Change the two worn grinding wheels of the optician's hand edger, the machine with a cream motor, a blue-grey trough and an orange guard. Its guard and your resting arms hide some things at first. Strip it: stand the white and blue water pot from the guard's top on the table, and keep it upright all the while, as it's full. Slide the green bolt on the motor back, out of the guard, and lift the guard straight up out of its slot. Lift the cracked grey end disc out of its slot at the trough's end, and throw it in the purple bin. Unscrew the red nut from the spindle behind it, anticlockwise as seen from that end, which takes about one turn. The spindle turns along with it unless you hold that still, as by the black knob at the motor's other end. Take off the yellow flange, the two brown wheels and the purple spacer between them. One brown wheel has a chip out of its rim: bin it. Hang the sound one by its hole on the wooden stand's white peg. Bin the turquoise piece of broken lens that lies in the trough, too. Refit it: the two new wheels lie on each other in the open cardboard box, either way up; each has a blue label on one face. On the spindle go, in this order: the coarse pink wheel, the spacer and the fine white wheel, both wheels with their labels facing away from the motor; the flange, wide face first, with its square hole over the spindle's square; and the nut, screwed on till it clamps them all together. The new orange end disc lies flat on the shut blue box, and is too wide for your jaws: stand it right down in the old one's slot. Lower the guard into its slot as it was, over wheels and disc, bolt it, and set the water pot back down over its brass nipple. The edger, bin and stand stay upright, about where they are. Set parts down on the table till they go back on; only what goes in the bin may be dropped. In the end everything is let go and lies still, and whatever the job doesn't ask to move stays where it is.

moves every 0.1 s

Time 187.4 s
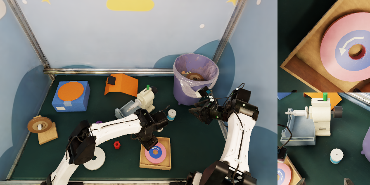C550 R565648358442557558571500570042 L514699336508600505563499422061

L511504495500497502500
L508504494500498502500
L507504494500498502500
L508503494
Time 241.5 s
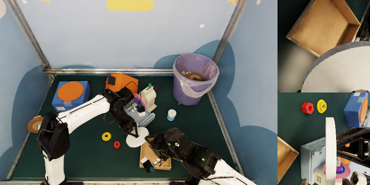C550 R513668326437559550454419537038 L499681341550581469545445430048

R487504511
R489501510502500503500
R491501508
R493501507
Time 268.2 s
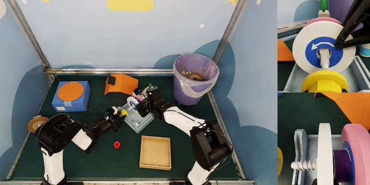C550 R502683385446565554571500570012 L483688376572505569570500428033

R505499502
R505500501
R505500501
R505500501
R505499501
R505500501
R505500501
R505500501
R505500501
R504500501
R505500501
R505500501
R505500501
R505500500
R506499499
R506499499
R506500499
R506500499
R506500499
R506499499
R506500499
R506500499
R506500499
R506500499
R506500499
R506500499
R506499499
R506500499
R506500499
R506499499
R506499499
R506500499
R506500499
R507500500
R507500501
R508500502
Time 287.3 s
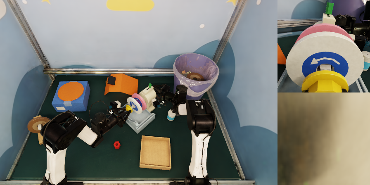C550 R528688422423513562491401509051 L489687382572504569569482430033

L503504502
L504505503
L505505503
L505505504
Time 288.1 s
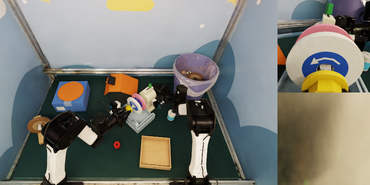C550 R528688422423513562491401509051 L489687382572504569568482429033

L507505505
L507505505
L507505505
L507505505
L507505505
L507505505
L507504505
L507504505
L507505505
L507505505
L507505505
L506506505
L506507504
L506508503
L506508502
L502506499
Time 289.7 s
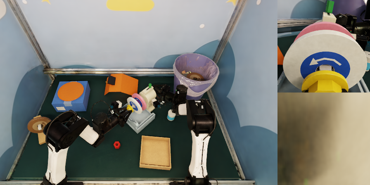C550 R528688422423513562491401509051 L491688383572504569569482430033

L501507498
L501508498
L502509498
L502509498
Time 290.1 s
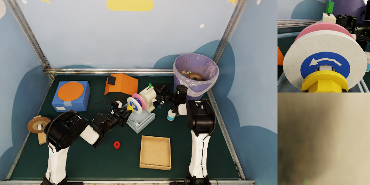C550 R528688422423513562491401509051 L491688383572503569569482430033

L501509498
L500508499498501502490
L500506500497501502490
L499504501497500502490
L499503503497500502490
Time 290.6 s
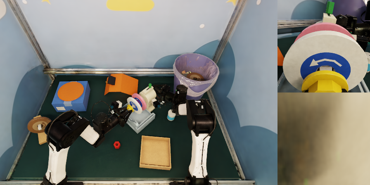C550 R528688422423513562491401509051 L491688383572503569569482430033

L498503502498500502490
L498503501498500502490
L498503500
L498503500
L498503500
L499503500
L499503499
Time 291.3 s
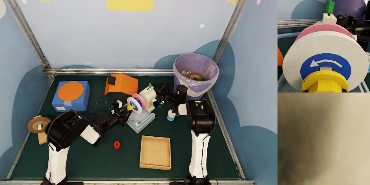C550 R528688422423513562491401509051 L491688384572503569569482430033

L499503499
L499503499
L500503499
L500503499
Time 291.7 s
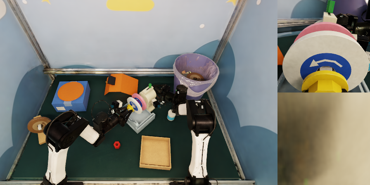C550 R528688422423513562491401509051 L491688384572505569569482430033

L500503499
L499503499
L501502501
L502501502
L504501503
L506501504
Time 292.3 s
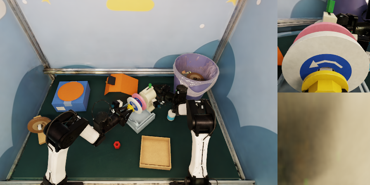C550 R528688422423513562491401509051 L492688384572505569569481430033

L507500505499501501490
L509500505
L508500506
L508501506
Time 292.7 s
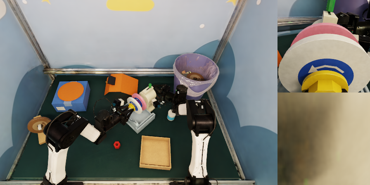C550 R528688422423513562491401509051 L493688386573507568568481429033

L507500507
L507500507
L508501508
L509501508
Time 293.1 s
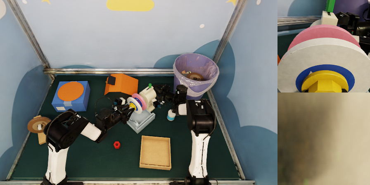C550 R528688422423513562491401509051 L495688387573508568568481429033

L507501507
L505502505
L503502503
L503502503
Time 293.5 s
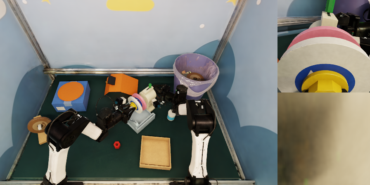C550 R528688422423513562491401509051 L496688388573508568568481429033

L503502503
L503502503
L502502502
hold
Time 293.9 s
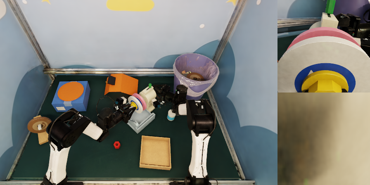C550 R528688422423513562491401509051 L496688388573506568568481429033

hold
hold
hold
hold
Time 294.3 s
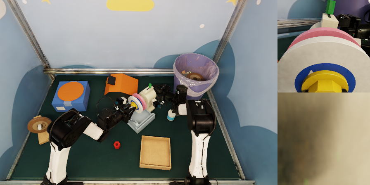C550 R528688422423513562491401509051 L496688388573506569568481429033

L500501500500500500525
L500501500500500500525
L500501500500500500522
L500492500
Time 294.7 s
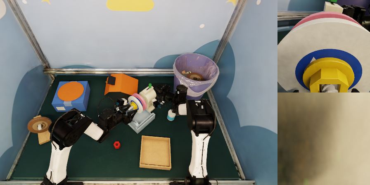C550 R528688422423513562491401509051 L496692388572510568569481430057

L501485500504501497500
L501485500504501497500
L490483492504500497500
L479482485504499497500
L472481478503499498500
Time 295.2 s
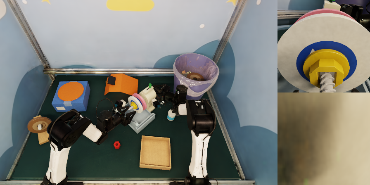C550 R528688422423513562491401509051 L495693386572511568569481430057

L472478476504499497500
L478477478499496497500
L483482477492493498500
L488488478485490499500
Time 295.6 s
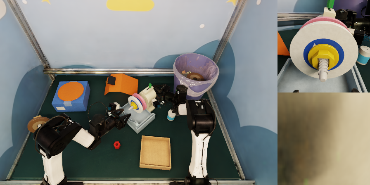C550 R528688422423513562491401509051 L487686377570511571571479433057

L490498478480487500500
L489512480475486502505
L485523482472484504505
L482528483470483505505
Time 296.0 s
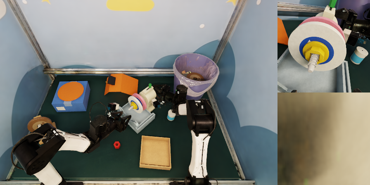C550 R528688422423513562491401509051 L487684371563524574577468445061

L482528483470483505500
L482526485471483504500
L484521487472483503500
L484518487473482503500
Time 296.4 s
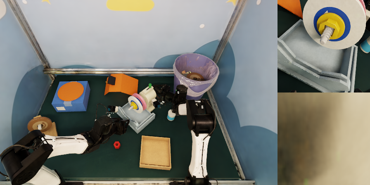C550 R528688422423513562491401509051 L484690366551545573585460465063

L484517486474482503500
L484515484474483504505
L483514483474483504505
L483511481474483504500
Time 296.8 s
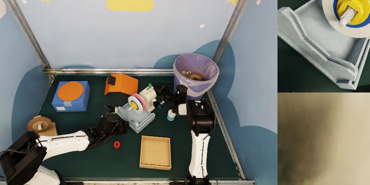C550 R528688422423513562491401509051 L482693362540563566590458486067

L483509478474483505500
L483508476474483506500
L483507475474483506500
L482510474474483508505
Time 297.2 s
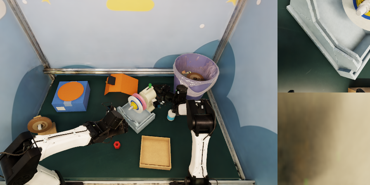C550 R528688422423513562491401509051 L481692358530577556591459507068

L481514472473483509505
L482519469472484510500
L482519467471485510500
L483519468471485510500
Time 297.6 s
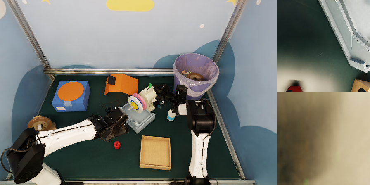C550 R528688422423513562491401509051 L479695352519590540591469527071

L483518469471484510500
L483519469472484510505
L482519469472484510505
L483520470472484511500
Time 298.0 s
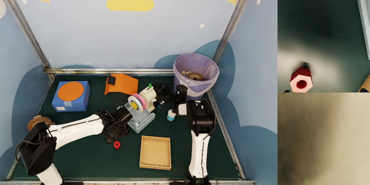C550 R528688422423513562491401509051 L478700346510598520589483543075

L484519471473484511500
L485516476479487509500
L484514480486491507500
L486511485491493505500
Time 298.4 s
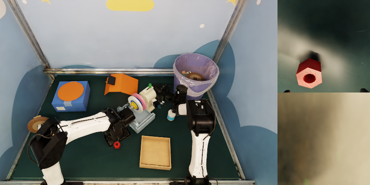C550 R528688422423513562491401509051 L478704342504600506586494551075

L487512488493495505500
L486517489493495505500
L487520490494496505500
L487521491494496505500
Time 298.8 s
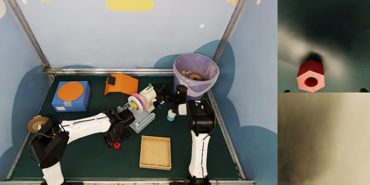C550 R528688422423513562491401509051 L478706341504600504585494552075

L488516492495496505500
L489514493495496504500
L488514492495496504500
L487516491495496505500
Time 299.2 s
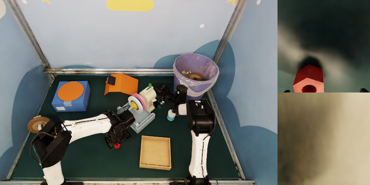C550 R528688422423513562491401509051 L478709341504600504585494552075

L487517491495496505500
L487515492495496505500
L488512492495496505500
L487509492495496505500
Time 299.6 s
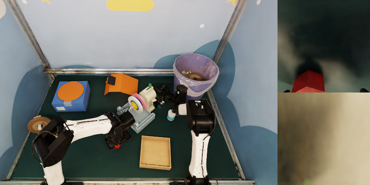C550 R528688422423513562491401509051 L478712341504600504585494552075

L487508492495496505500
L487508491495496505500
L486507491495496505500
L487507492495497505500
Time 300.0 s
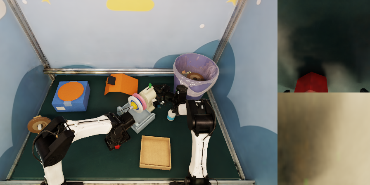C550 R528688422423513562491401509051 L477713341503600503584495553075

L489504494496498504500
L493502496497498503500
L496500497
L498500498
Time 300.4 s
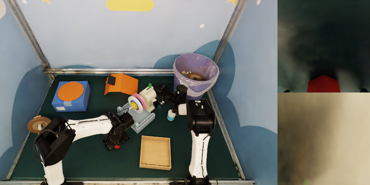C550 R528688422423513562491401509051 L475714339500600500583500556075

hold
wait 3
L499499502
L497499504
L498499504
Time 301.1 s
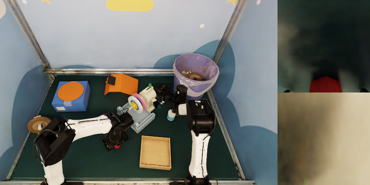C550 R528688422423513562491401509051 L474714339499600499583501556075

L499499503
L500499501501501500460
L501499500501501500460
L501499500501501500460
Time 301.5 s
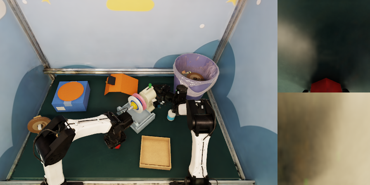C550 R528688422423513562491401509051 L474714340499600499582501557037

L500499501501501500463
L501499501501501500469
L501499501501501500469
L501499501501501500469
L500487501
